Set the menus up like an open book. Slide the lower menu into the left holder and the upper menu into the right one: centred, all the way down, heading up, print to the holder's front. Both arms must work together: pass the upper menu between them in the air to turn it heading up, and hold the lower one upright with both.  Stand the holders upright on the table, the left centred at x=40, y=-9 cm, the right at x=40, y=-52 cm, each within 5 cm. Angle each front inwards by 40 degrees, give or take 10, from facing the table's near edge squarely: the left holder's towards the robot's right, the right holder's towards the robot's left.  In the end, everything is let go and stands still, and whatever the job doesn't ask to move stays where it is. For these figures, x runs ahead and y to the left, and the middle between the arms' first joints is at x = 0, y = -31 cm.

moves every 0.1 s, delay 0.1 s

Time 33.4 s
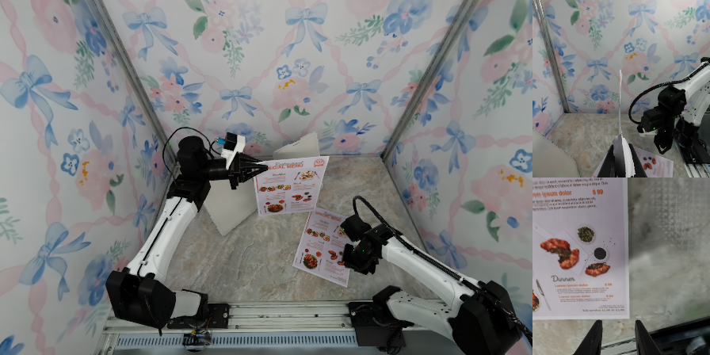C550 R569705312497600500591503459027 L494610350600500506506502400008

R505510502500498498500 L498494501496503500493
R505509503500499497500 L498494501496503500493
R505508503500499497500 L498492501497503500493
R504506503 L497494500497502501493
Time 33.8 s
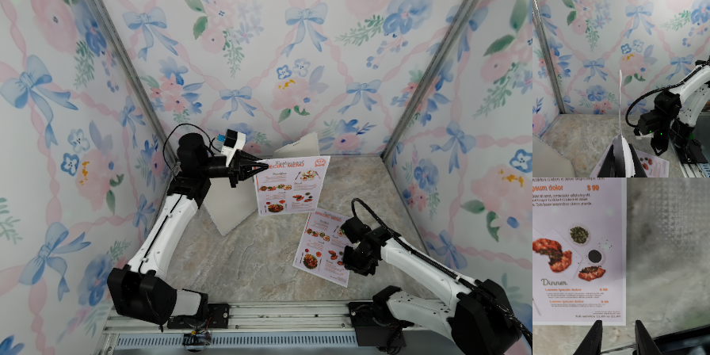C550 R570708311497600499592502462027 L494608350600499503503500400008

R504506503 L497494501497502501493
R503506504500500498500 L497495501497502501493
R503505504 L498498502497502501493
R503503504 L498501502497501501493
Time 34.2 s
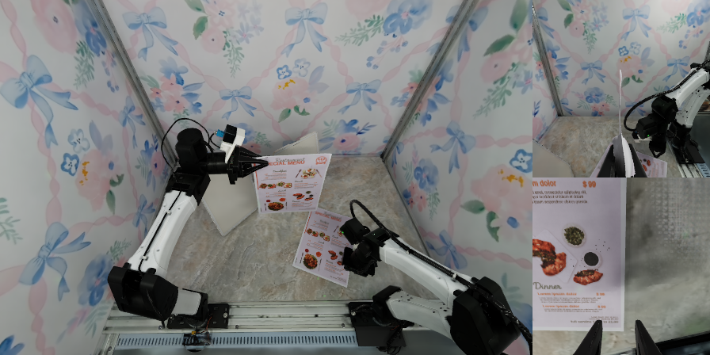C550 R570710311498600499593502463027 L494605350600499501501501400008

R503501504 L497502501497501501493
R503500503 L497502501
R503500502 L497501501
R503500502 L497501501
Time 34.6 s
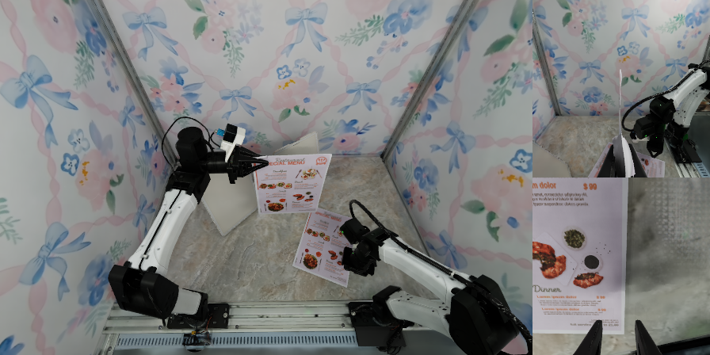C550 R570711311498600499593502463027 L494605350600500500500499400008

R502500502 L498501501
R502499502
R501499502
R500498502
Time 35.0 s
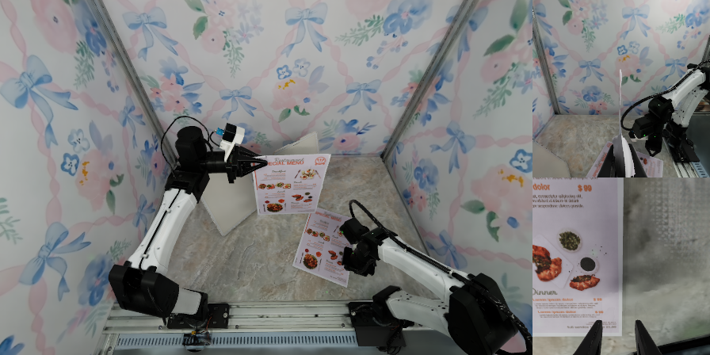C550 R571711311499600498593500463027 L494605350600500500500498400008

R499498502
R499498501
R499498501
R499498501
R499498501
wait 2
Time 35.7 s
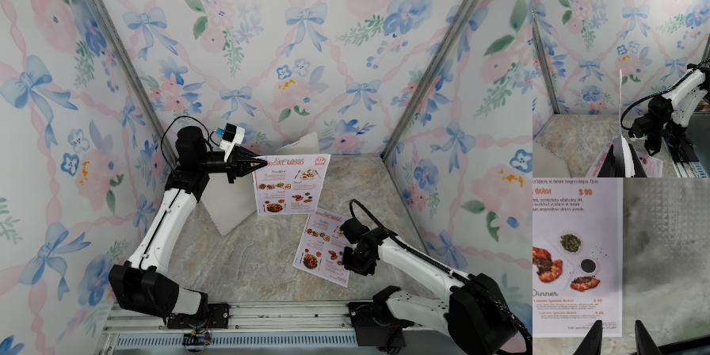C550 R571711312500600499593500463027 L493605350600500500500497400008

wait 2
R500504500
R500507500500499499500
R499514501
R500520501
R500522499
R500521499
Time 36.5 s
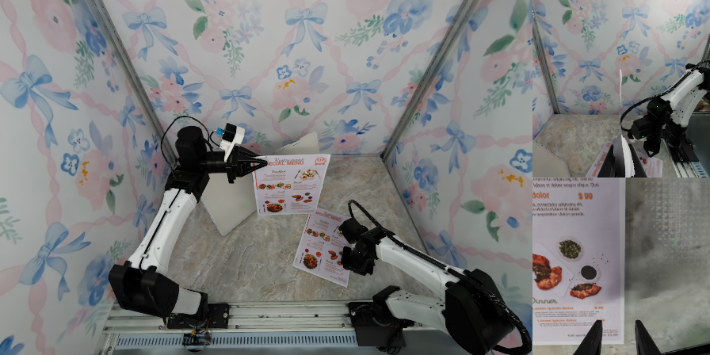C550 R571713312500600499593499462027 L493605350600500500500497400008

R500516500
R500513500
R500510499
R501508498
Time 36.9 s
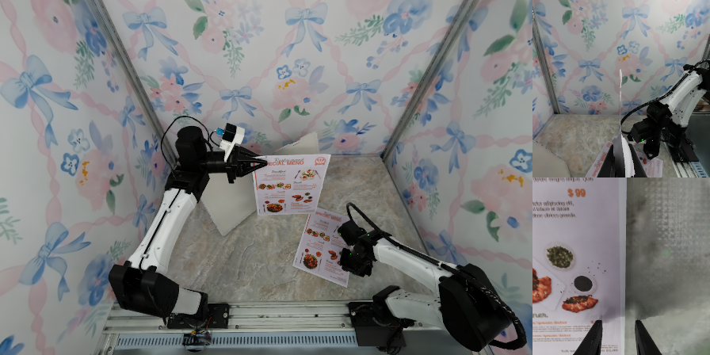C550 R570717313500600499593500462027 L493605350600500500500497400008

R501507497499499500472
R502507496499499499472
R502507496499499499491
R502507496499499499493
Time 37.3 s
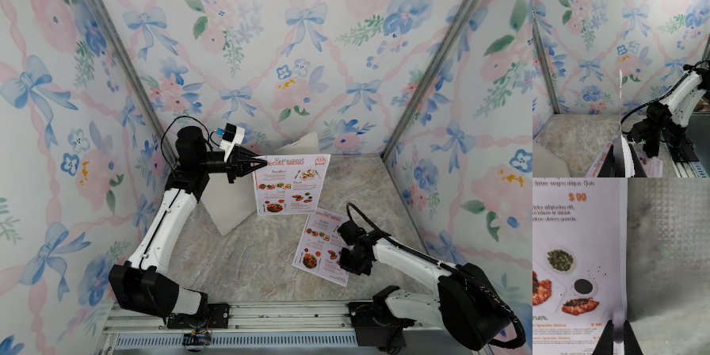C550 R570717313500600500593500462008 L493605350600500500500497400008

R501505496499499499493
R500503498499499500493
R500502498
R500501498
